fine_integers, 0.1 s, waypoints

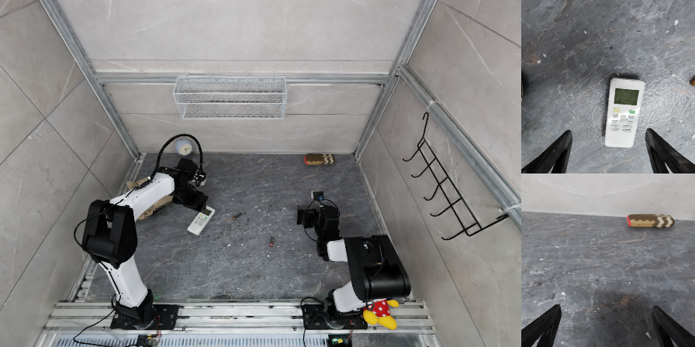R 373 -269 80, 90 12 -42, 13 -99 -1, 96. L 378 199 88, 18 -6 -98, -35 -94 0, 79. Camera -127 -60 893, 64 -1 -77, 0 -100 1
37338,-26850,8050,-25709,-1590,-16507,9600,37792,19878,8772,30485,-5470,2921,7859

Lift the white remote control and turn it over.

37339,-26850,8053,-25708,-1590,-16509,9600,35401,19263,7607,30708,-6498,-331,7740
